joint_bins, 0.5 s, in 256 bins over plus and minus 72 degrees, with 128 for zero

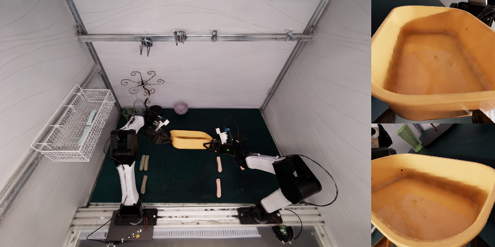R joints 20 91 36 30 -36 25, 342 -72 133, 48 81 -34, 54 -58 -61, 76. L joints 1 125 98 -81 66 68, 374 156 141, -12 -92 -38, -76 -16 63, 76. Camera -124 68 879, 64 -1 -77, -1 -100 0

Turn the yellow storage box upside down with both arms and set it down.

124 131 138 120 118 158 204 127 124 133 131 129 81 205
